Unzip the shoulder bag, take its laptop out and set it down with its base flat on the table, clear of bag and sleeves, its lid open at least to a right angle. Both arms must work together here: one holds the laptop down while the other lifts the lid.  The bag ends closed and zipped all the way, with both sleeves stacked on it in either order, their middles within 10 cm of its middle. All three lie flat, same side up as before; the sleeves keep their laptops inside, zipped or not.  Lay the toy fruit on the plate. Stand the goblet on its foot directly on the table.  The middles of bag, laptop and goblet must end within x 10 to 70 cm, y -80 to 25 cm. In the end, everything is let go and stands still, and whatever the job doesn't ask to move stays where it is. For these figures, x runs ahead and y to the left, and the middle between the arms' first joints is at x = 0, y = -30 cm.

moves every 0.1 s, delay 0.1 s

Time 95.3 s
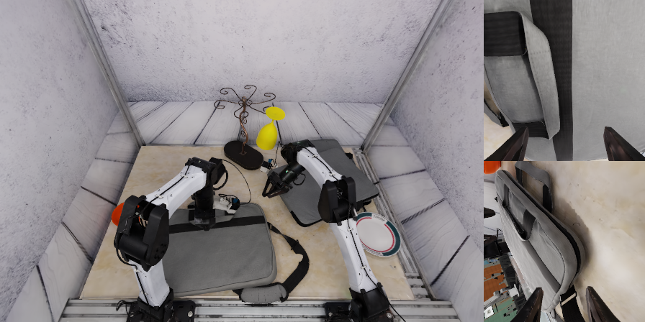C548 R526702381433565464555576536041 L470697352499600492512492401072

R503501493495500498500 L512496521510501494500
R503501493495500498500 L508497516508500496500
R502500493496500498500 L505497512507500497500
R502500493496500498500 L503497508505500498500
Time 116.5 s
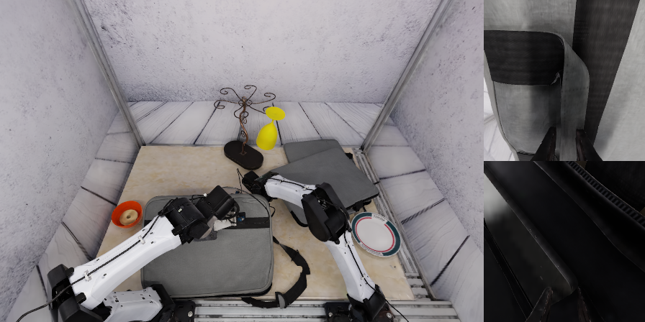C548 R497716350443569454556573539023 L472673340495584554511554417017

R478440489473500539500 L506496501501503498490
R475438487474500539500 L506497501501503498490
R474436486476500538500 L506497501501503498490
R474438490482501533500 L507498500500504498490
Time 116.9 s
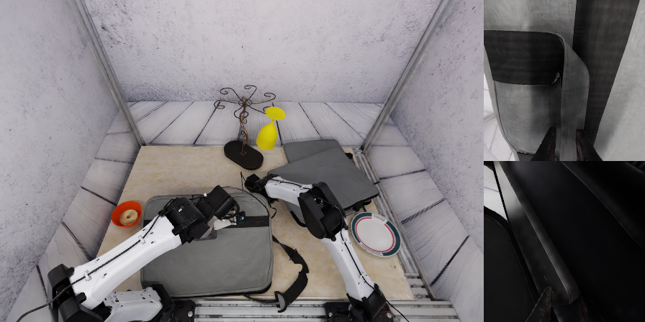C548 R495716348434552446545585527022 L472672340494583555512555418017

R472439488485501530500 L507498499500504498490
R475445490488501525500 L507498499499504498490
R482450494491501521500 L508498498499505498490
R483451495494500518500 L508498499499505498490
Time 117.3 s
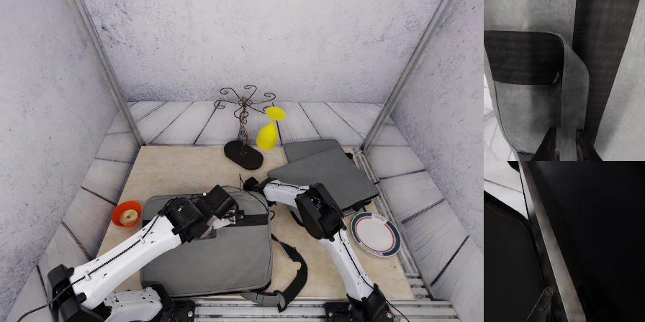C548 R490713345428539443535592518023 L471672341493583556513556418017

R484454495496500516500 L508498499500505498490
R484458495498499514500 L508498499500505498490
R484459494500499513500 L508498499500505498490
R484458494501498512500 L509498500500504497490
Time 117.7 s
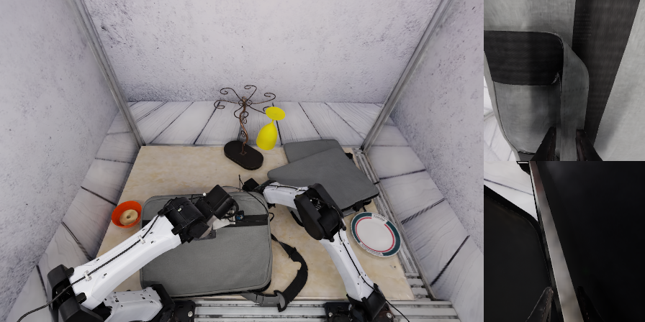C548 R489712344425533442532594512022 L471672340493583555512556418017

R486458494502498512479 L509498500500504497490
R487457496502498512479 L510497501501504497490
R489459496503498512481 L511497501501504496490
R489462497505497511482 L511497501501504496490
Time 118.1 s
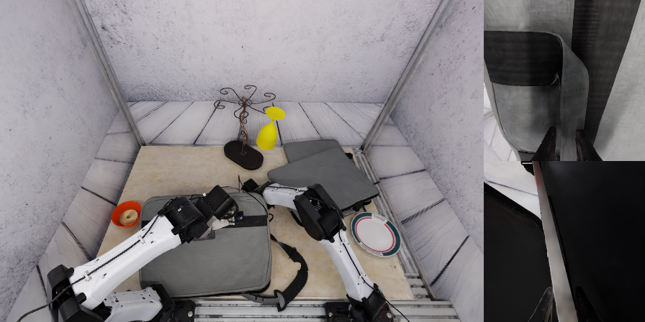C548 R487710343424529442530595508019 L470672340492583555512555418017

R489463497506497510482 L511497502501504496490
R489464497506497510490 L511497501501504496490
R490464497506497510490 L512497501501504496490
R490464497506497509490 L512497501501504496490
R490464497506497509490 L512497501501504496490
R490464497506497509490 L512497501501504496490
R489464497507497509490 L512497501501504496490
R489464498507498509490 L512497501501504496490
R489464498507497509490 L512497501501504496490
R490465497506497509490 L512497501501504496490
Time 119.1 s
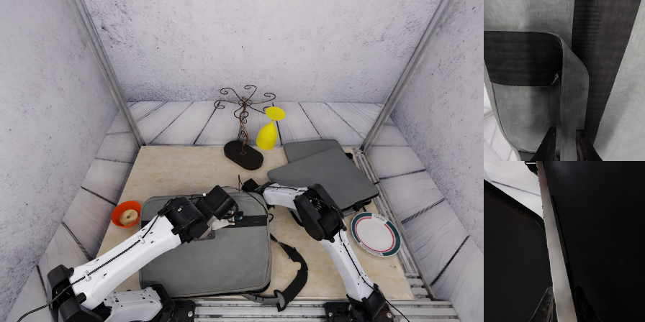C548 R487710343424528442529595508018 L470672340492583555512556418017

R490465497506497509490 L512497501500505496490
R490465497507497509490 L512497501500505496490
R490465498507498509490 L512497501500505496490
R490465497507498509490 L512497501501505496490
R490465497506497508490 L512497501500505496490
R490466497506497508490 L512497501500505496490
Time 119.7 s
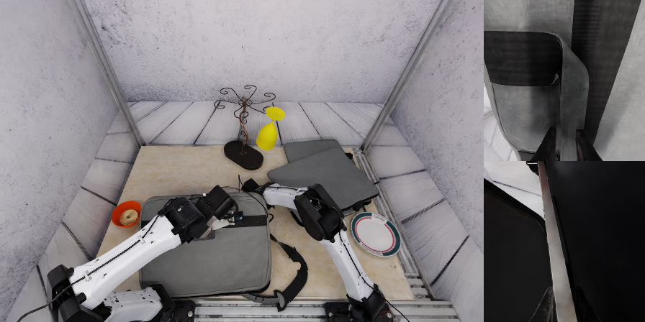C548 R487710343423527442528596508018 L470672340491583555512556418017

R490466497506497508490 L512497501500505496490
R490466498507497508490 L512497501500505496490
R490467497507497508490 L512497501500505496490
R490467497507497508490 L512497501500505496490
R490467497507497508490 L512497501500505496490
R490467498507497508490 L512497501500505496490
R490467498507497508490 L512497501500505496490
R490467497507497508490 L512497501500505496490
R490467497507497508490 L512497501500505496490
R490467497507497508490 L512497501500505496490
R490467497507497508490 L512497501500505496490
R500500500500500500490 L512497501500505496490
L512497501500505496490
L512497501500505496490
R499498499 L512497501500505496490
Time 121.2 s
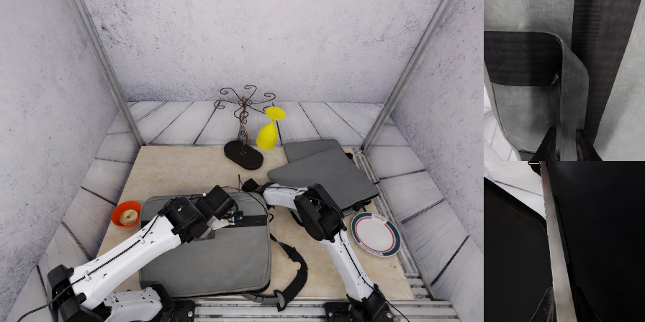C548 R487709343423526442527596507018 L470672340491583555512556418017

R499498499 L512497501500505496490
R499498499 L512497501500505496490
R499498499 L512497501500505496490
R499498499 L512497501500505495490
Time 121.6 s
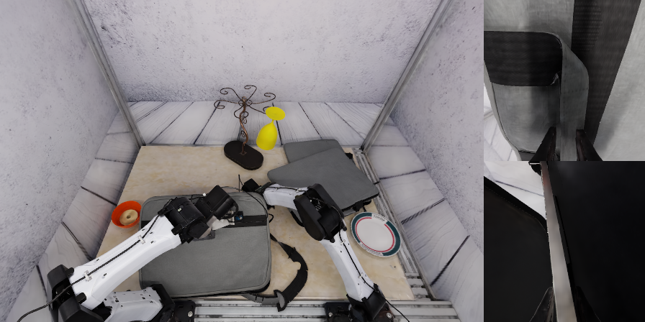C548 R487709343423526442526596507018 L470672340491583555512556418017

R499498499 L512497501500505495490
R499498499 L512497501500505496490
R500498499 L513497501500505496490
R500498499 L512497501500505496490
R500498499 L512497501500505495490
R503493504505498504490 L513492495503505496490
R508488509510497508490 L514488490506505496490
R511483514514496513490 L514483485509505497490
R515479518518496515490 L514481482510505497490
R518477522520496516490 L513486486506505497490
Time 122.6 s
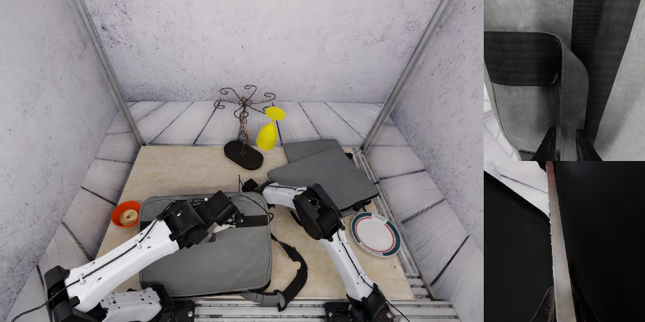C548 R487708344423522440519598511016 L471670338491579561512561422017

R520477525523497517486 L511491490503505497490
R524477530523499516487 L509495493500506497490
R529474534522502517487 L508497493498507498490
R537469540516509512490 L507498493498507499490
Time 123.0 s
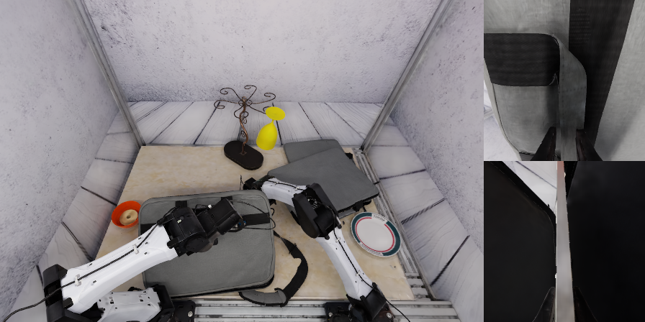C548 R489705345424520438504597526014 L472667337492575565513566426017

R546465545508516507490 L504498493497506499490
R551460551504522505490 L501499492496506501490
R541456549506519505490 L497500492496504502490
R530457549509516506490 L492502491496503505490
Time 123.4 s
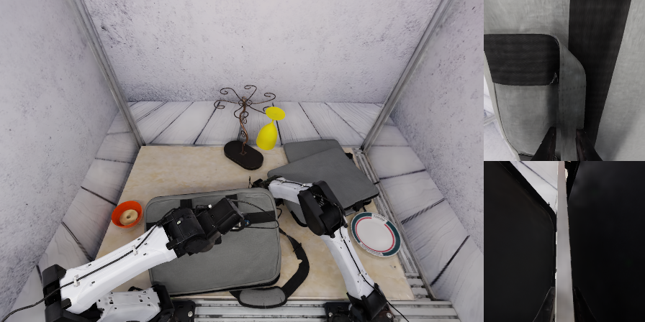C548 R496705346421520442504596527014 L476666337498574567514567427017

R534456555508519506490 L489505490495502506490
R533461550507517506490 L489508490494501507490
R532460549508516507490 L489508491494500507490
R528461549509514508490 L488508492495500507490
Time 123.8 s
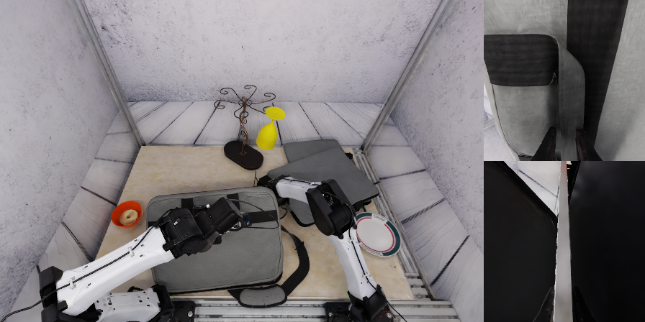C548 R499703348418521447508596525013 L477665337501574568514567427017

R534457550508517508490 L488509493495499507490
R533458548508516508490 L489510493495499507490
R532458548509515508490 L489509494496499507490
R535455553509517508490 L489509495496499506490
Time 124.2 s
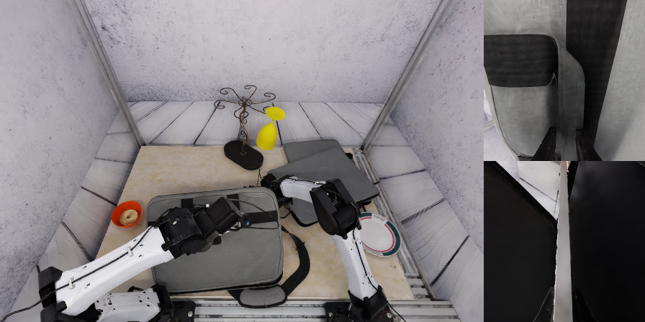C548 R501702350416521450510597524013 L477664337501574567513566426017

R532456547509515508490 L489509496497499506490
R536453549509517508490 L490508496497499506490
R533454548509516508490 L492508496497499505490
R532455544509514508490 L493507497498499504490
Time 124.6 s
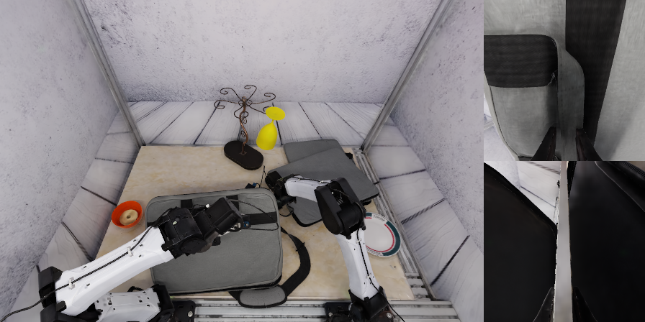C548 R504701353414522454512597522013 L476665336501575566512565425017

R532454545509515508490 L494505499499499504490
R534453544509515508490 L496505499499499503490
R533453543509514509490 L496504500
R534452546510515509490 L497504500
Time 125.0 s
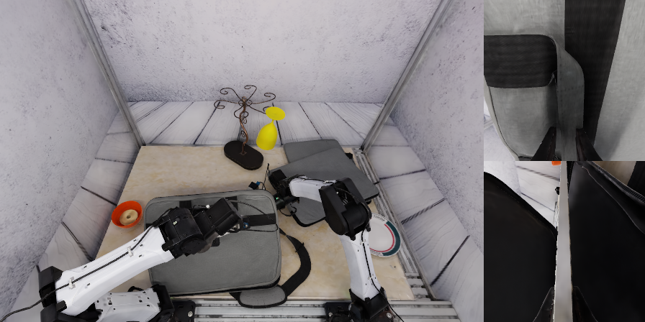C548 R506700355412522458515597521013 L476666335499576565511564424017

R533453544510514509490 L498503501
R533452541509514509490
R533452542510513509490
R534451541510513509490
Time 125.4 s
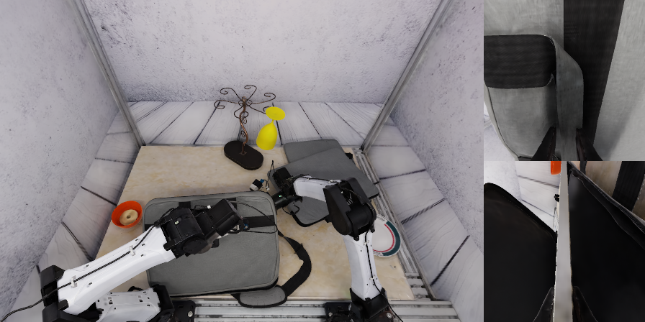C548 R508699358410523462517597519013 L475667335497577564510564423017

R534451541510513510490
R532451539511513510490 L501499501
R530452536511511510490 L501498501
R528452535511510510490 L501498501
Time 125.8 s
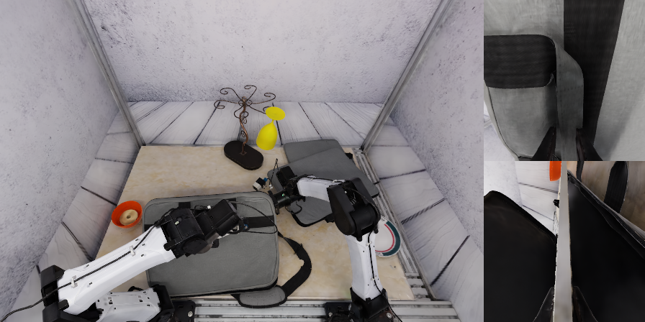C548 R510699359409523466518597518013 L475667335497577564510563423017

R527453535511509510490 L501498501
R527453535511509510490 L501498501
R527453535512509510490 L501498501
R525454533511508510490 L501499501
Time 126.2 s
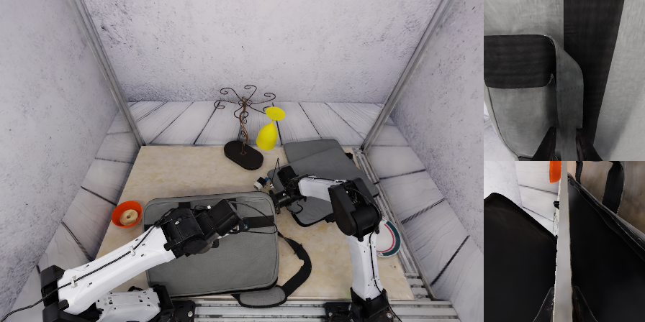C548 R512698361408524468519597518013 L475667335497577563510563423017

R519457526510506510490 L501498501
R510465514507502509490 L501498501
R502476500503499508490 L501498501
R496487493499497507490 L501498502
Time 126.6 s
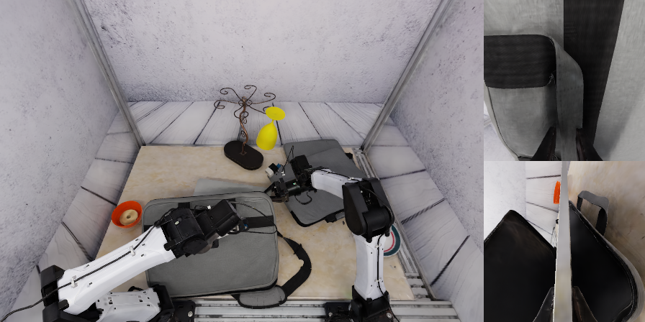C548 R519689371405525480518594528013 L474667334497577563510563423017

R495494490496496506490 L501498502
R496496491495497506490 L501498501
R498496492495497506490 L501498501
R500496493495498506490 L501498501
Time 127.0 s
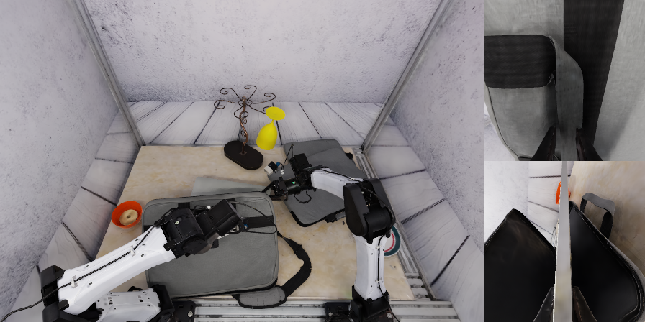C548 R518689371405524479518594529013 L474667334497577563510563423017

R500494494496498506490 L501498501
R500493495496498506490 L501498501
R500490496497497506490 L501498501
R500489497498497506490 L501499501
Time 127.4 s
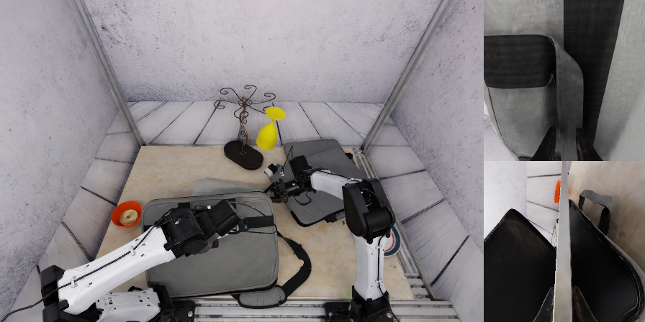C548 R518690370405524479518595527013 L474667334497577563510563423017

R500489497498497506490 L501499501
R499488498499498507490 L501499501
R499488499500498507490 L501499501
R499489499499498507490 L501499501
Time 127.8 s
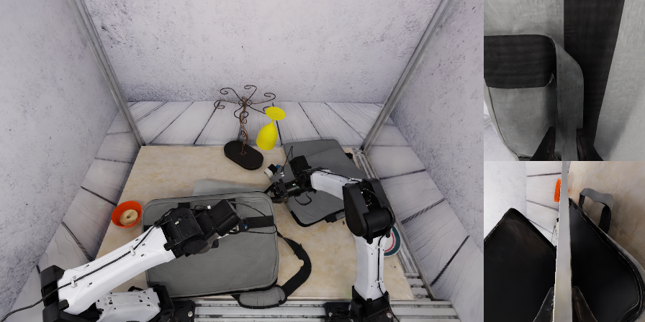C548 R518690369405525479519595527013 L474667334497577563510563423018

R499490497498498506490 L501499501
R499490497498498506490 L501499501
R499490497498498506490
R499490497498498506490
R499490497498497506490
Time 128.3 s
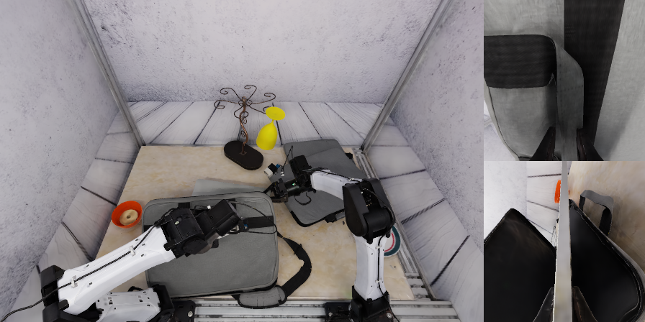C548 R518690370405524479518594527013 L474667334497577563510563423018

R499490496498497506490
R499490496498497506490
R499492495498497506490
R500493494497497506490
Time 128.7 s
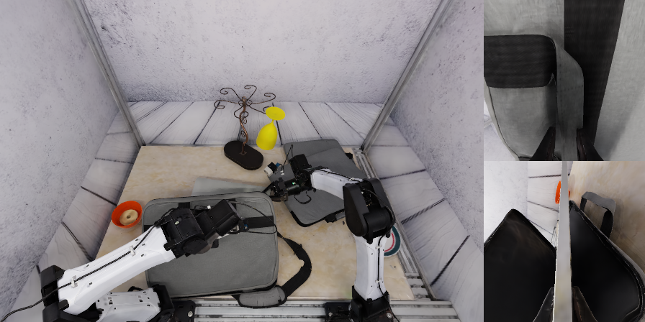C548 R518689370405524479518594528013 L475667334497577563510563423018

R500493495497497506490
R499493495497498506490
R499493496497498506490
R499493496497498506490
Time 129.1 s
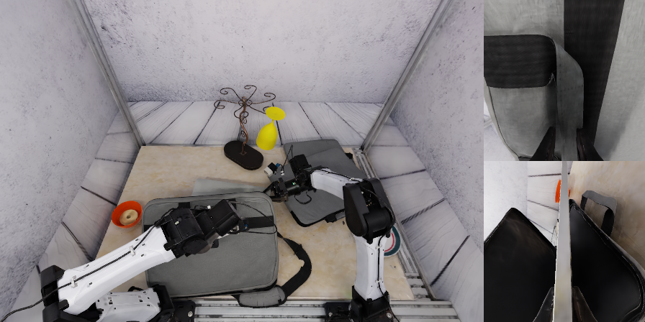C548 R518689370405525479518594529013 L475667335497577563509563423018

R499493495497498506490
R499493495497498506490
R499493495497498506490
R500494494496498506490
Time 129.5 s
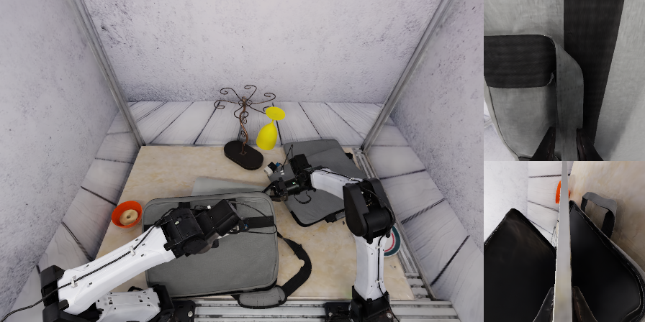C548 R518689370405524479518594529013 L475667335497577563509563423018

R500494493496497506490
R500492494497497506490
R499491494497497506490
R499490495498497506490
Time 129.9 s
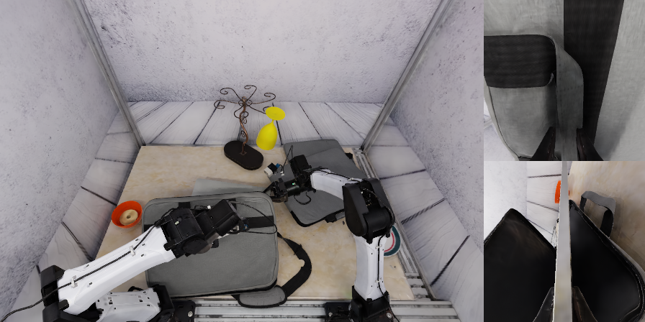C548 R518690370405524479518594527013 L475667335497577563509563423018

R499489495498497506490
R499489495498497506490
R499489496499497507490
R498488497499498507490
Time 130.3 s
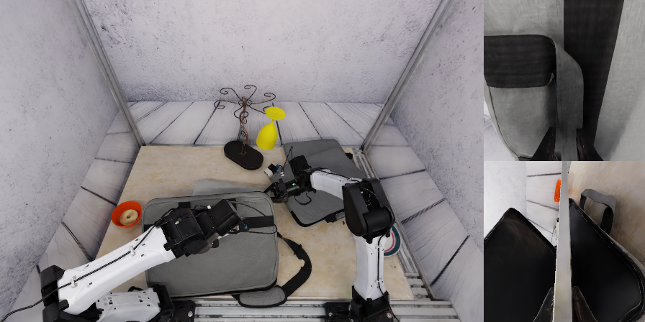C548 R518690369406525478519595527013 L475667335497577564509563423018

R498488498499498507490
R498487498499498507490
R499488497498498507490
R499488496498498506490
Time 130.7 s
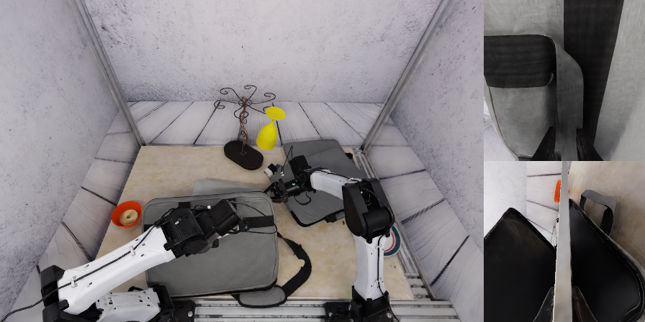C548 R518690370405525479518594528013 L475667335497577564509564423018

R499488496498497506490
R499488495498497506490
R499488495498497506490
R499488496498498507490
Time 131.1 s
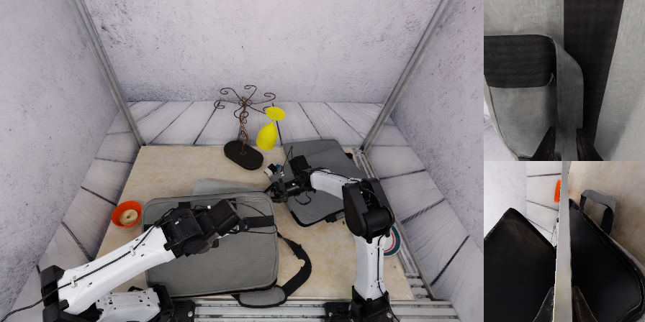C548 R518690370405525479519595527013 L475667335497577564509564423018

R499488496499498507490
R499488496499497507490
R499489495498497506490
R499489495498497506490
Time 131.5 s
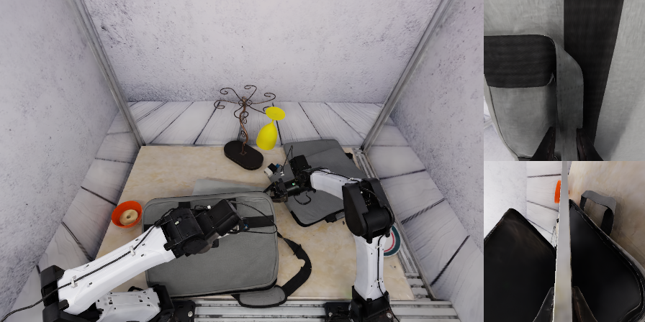C548 R518690370405525479518594527013 L475667335497577564509564423018

R499489496498498507490
R498489497499498507490
R498489496499498507490
R499490495498497506490
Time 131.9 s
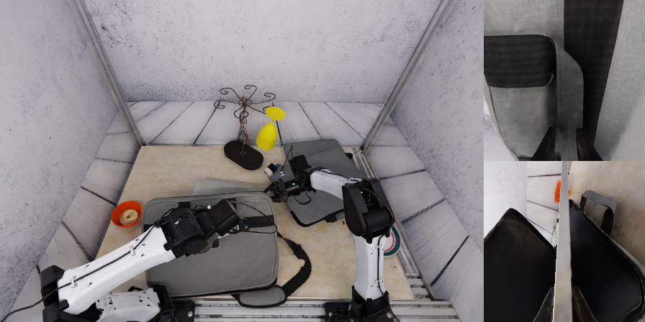C548 R518690370405524479518594528013 L475667335497577564510564424018

R500490494497497506490
R500490494497497506490
R499489495497497506490
R499489495498497506490
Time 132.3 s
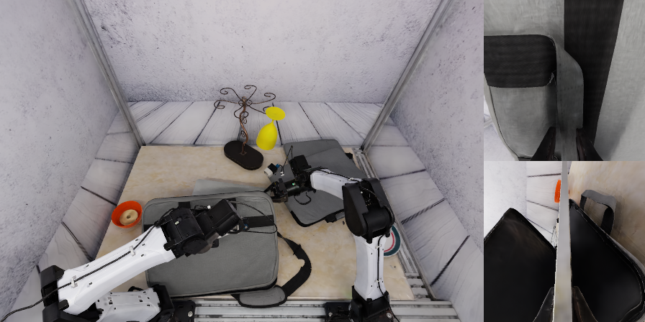C548 R518690370405525479518594527013 L475667335497577564510564424017

R499489496498498507490
R498489497499498507490
R498489497499498507490
R499490496498498506490
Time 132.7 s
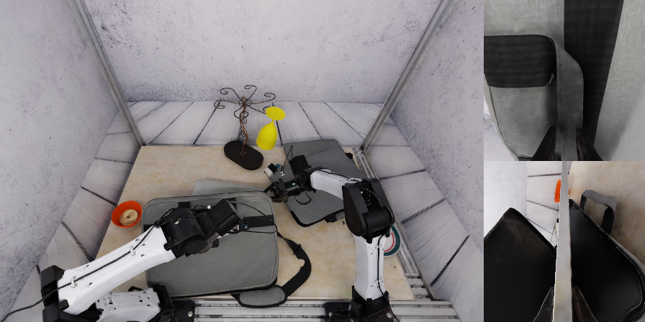C548 R518690370405525479518594528013 L475667335497577564510564424017

R500490495497498506490
R499490495497498506490
R499490494497497506490
R499490494497497506490
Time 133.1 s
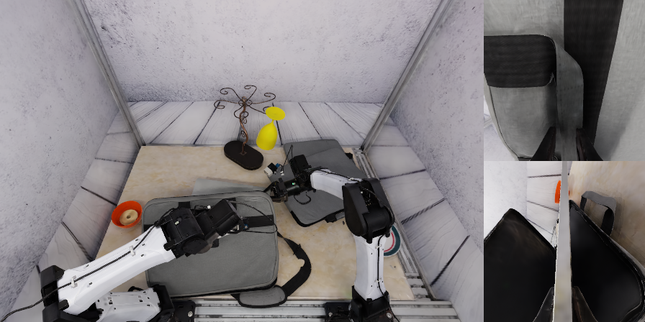C548 R518690370405524479518594528013 L475667335497577564510564424017

R500490494497497506490
R500490494498497506490
R499490495498497506490
R499490495499497507490
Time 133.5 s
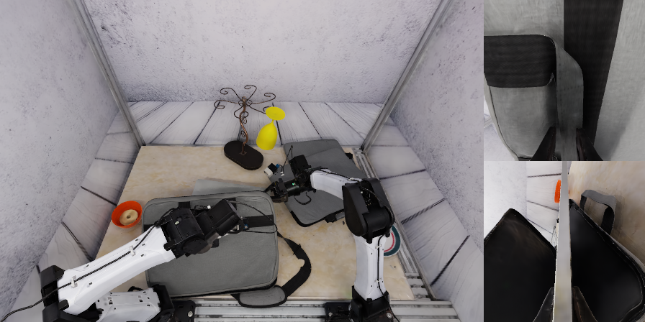C548 R518690370405525479519595527013 L475667335497577564510564424017

R499489496499498507490
R499489497499498507490
R498489497498498507490
R499490495497498506490
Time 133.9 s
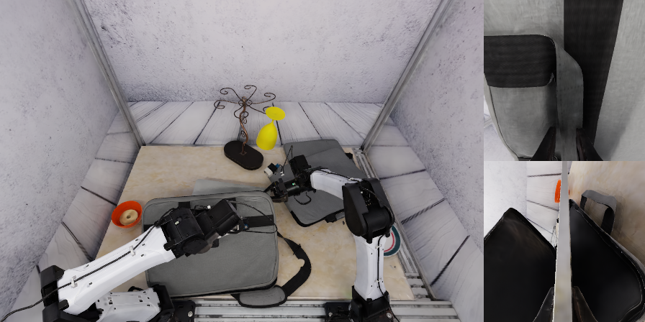C548 R518690370405525479518594528013 L475667335497577564510564424017

R499490495497498506490
R499490495497498506490
R499490495497497506490
R499489495498497506490
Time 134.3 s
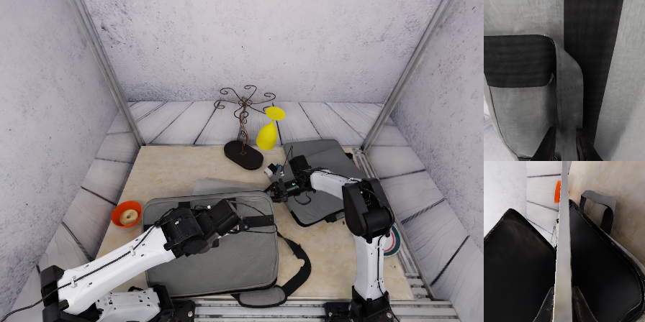C548 R518690370405524479518594527013 L475667335497577564510564424017

R499488495498497506490
R499488496499497507490
R499488497499497507490
R499488497499497507490
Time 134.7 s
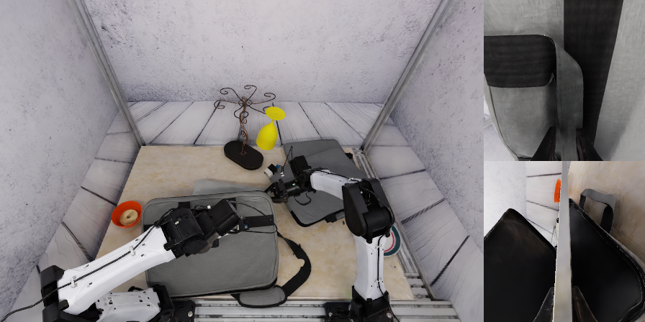C548 R518690370405525479519595526013 L475667335497577564510564424017

R498488497499497507490
R498488497499498507490
R512488498498503507490
R526488499497509507490
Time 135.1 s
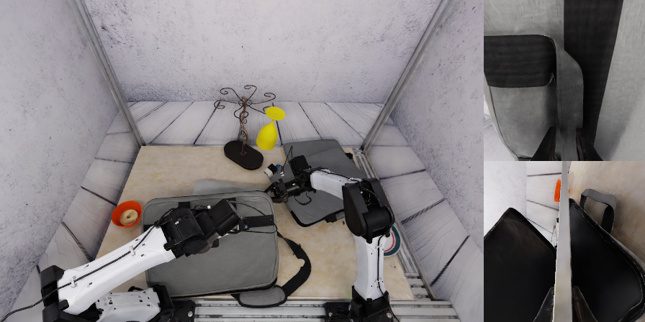C548 R518690370405525479518594527013 L475667335497577564510564424017

R539487498496513507490
R546483502497516508490
R533481505500512508490
R531482503501512508490
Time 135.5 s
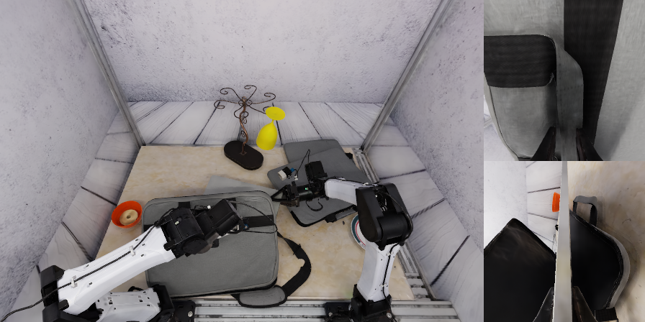C548 R530690370403523493522596519013 L475667335497577564510564424017

R532485502501512507490
R526488497500509506490
R530487500500510506490
R535488504502513505490
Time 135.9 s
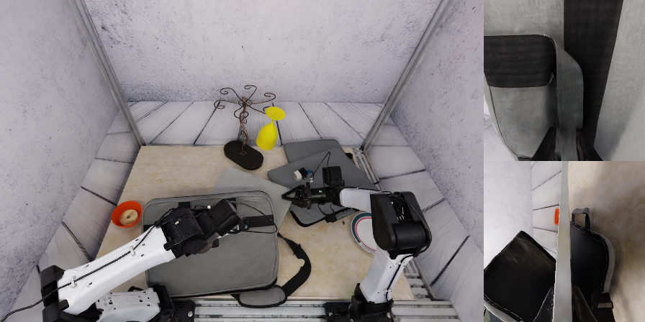C548 R541688370402519508520597513013 L475667335497577564510564424017

R530490502502511504490
R533491501502513503490
R535492501503514502490
R529494499503512502490
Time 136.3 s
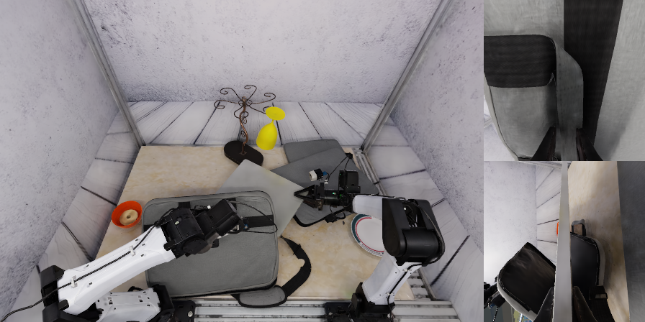C548 R553687370404517522519598508013 L475667335497577564510564424017

R532495499502513502490
R536495500502515503490
R530496498502512503490
R534496498503514503490
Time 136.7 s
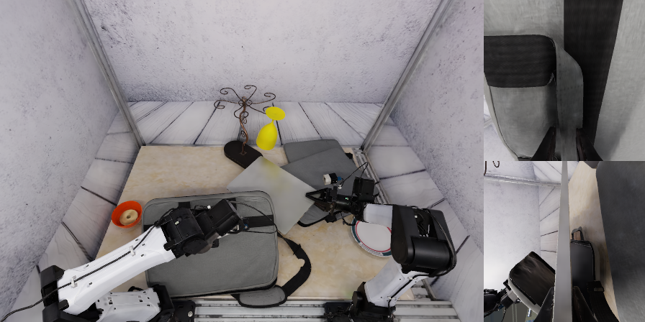C548 R562686369407515533517599503013 L475667335497577564510564424017

R536495498503515502490
R530495496503512502490
R534495496503514502490
R537496497503516501490
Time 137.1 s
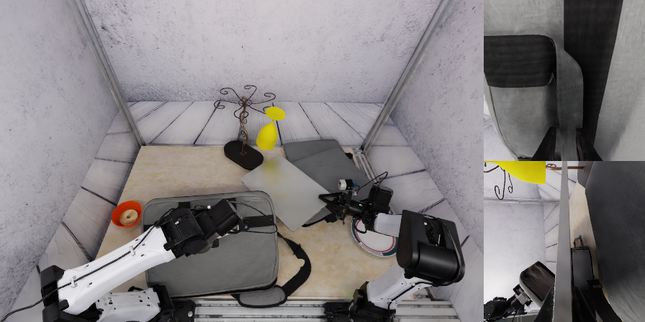C548 R573685367412512545512599499013 L475667335497577564510564424017

R530498496502514501490
R535498497502515501490 L499509510495500499490
R538498497502516501490 L497518521489500499490
R531499496502514500490 L498519522489501499490
